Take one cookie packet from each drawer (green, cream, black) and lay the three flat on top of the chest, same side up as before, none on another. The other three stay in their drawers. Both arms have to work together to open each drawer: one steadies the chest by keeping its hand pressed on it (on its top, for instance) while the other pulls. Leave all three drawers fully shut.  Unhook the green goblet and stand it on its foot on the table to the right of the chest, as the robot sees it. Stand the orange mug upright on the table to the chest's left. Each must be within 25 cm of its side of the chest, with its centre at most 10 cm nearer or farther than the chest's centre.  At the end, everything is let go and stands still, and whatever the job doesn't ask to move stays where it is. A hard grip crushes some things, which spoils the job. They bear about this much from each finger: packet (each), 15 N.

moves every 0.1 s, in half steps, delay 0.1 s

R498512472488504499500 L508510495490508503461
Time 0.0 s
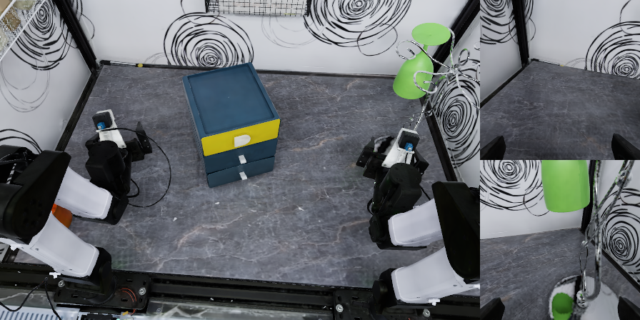C557 R598660366537510592593496463093 L427661378481517597598494521093

R498524444474508498500 L515522491478514506461
R497530432470512498500 L521524488475518508479
R492522424472512498500 L527512486473524510500
R492530416470512498500 L531508486469530510500
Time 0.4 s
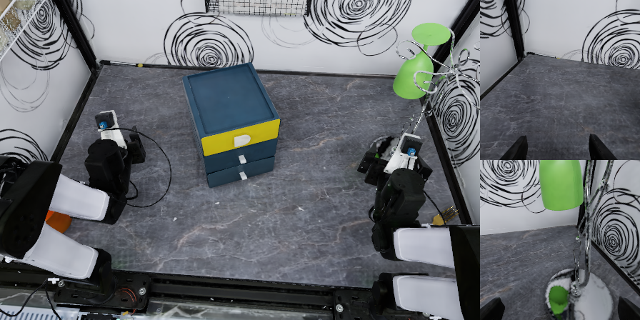C557 R597658360539513591592494462093 L429663377485523596599497516055

R494532418470512498500 L529502490471528510500
R493504426481508491500 L535482491471534510500
R487490437487504485500 L541474487469538512500
R475478464492496477500 L539468485471538510500
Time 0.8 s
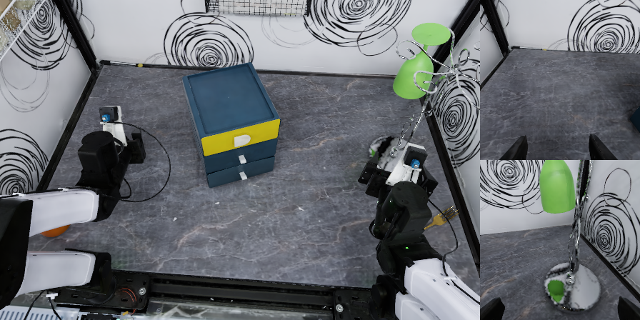C557 R593652348539512591592493461093 L434658375498535594600502501055

R469468490498492470500 L535466485475534510500
R471472510498492470500 L529486484477528508500
R455464517499486464500 L529486482477528508500
R441446522505480460500 L529470482479528508500
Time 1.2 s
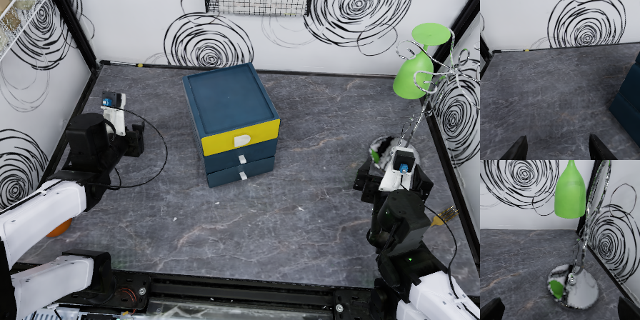C557 R588650347535510593593481467093 L437653375509542590599505488055

R431440521507478455500 L529446486482530507500
R431440521507480455500 L531436488486532507500
R433444517507480455500 L531442484484532507500
R433446513507482457500 L535452479482532507500
